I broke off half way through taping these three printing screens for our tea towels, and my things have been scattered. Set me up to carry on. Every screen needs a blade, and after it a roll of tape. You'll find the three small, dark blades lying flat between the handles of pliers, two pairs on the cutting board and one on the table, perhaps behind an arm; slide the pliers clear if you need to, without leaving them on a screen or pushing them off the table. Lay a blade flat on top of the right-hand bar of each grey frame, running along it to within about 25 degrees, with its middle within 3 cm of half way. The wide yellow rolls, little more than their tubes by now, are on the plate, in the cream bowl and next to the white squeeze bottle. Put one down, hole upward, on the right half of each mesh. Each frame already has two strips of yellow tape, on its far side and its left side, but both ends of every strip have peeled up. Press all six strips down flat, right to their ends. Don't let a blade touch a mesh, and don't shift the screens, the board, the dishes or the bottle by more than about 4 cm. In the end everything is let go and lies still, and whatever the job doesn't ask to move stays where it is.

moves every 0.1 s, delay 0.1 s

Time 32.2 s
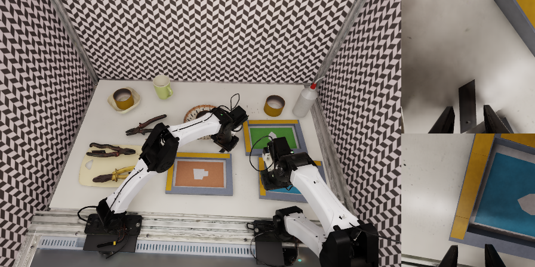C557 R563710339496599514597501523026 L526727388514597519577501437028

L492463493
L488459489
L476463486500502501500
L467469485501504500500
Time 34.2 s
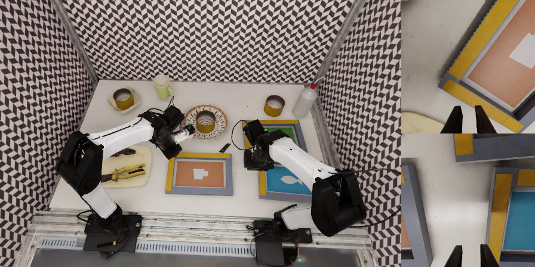C557 R549710357499599513600501497017 L470713370516598515559502419011

R476502532501523498495 L464502486500512499500
R476502531501523498495 L463503485499512499500
R477503529501522498494 L464503485499512499500
R478503528500522498495 L464502484499513499500
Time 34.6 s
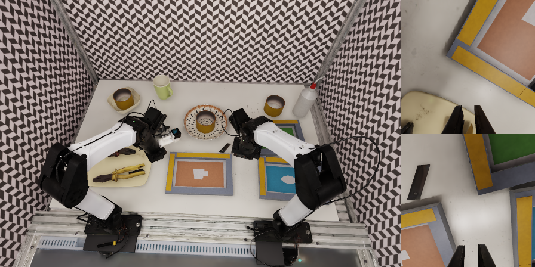C557 R541709369501599514597502477012 L456713367518597515553503415010

R479503526499522497500 L464503481498514499500
R481504523498521497500 L466503481497513499500
R489505512498516496500 L478504484497512499500
R493506506497514495495 L483504485496511499495
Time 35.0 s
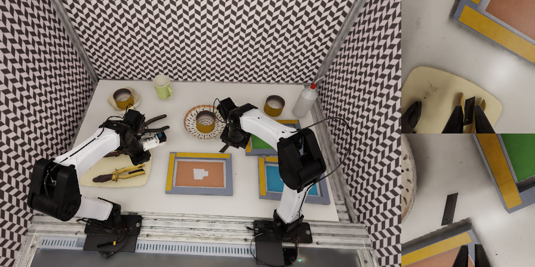C557 R532709382502599516591505458006 L442713364519597516547505412010

R495506504496513495495 L486504486496510499495
R494506506497511495500 L485503486496508499495
R495507504497510495500 L487503487497508499500
R498507500497508495500 L491503488497507498500
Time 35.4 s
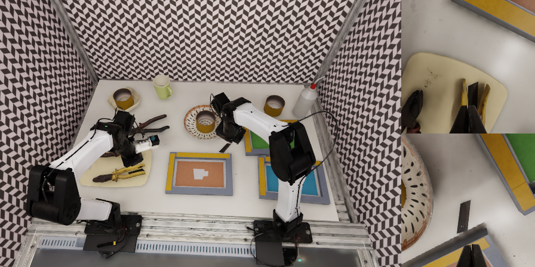C557 R529709386504599516586505449000 L437713362519597514542505409000

R498506499497507495500 L493503489496506498500
R499507498497506495500 L494503490496505498507
R499507498496506495500 L495503490496505498500
R499508498496505495500 L495503489496505498500
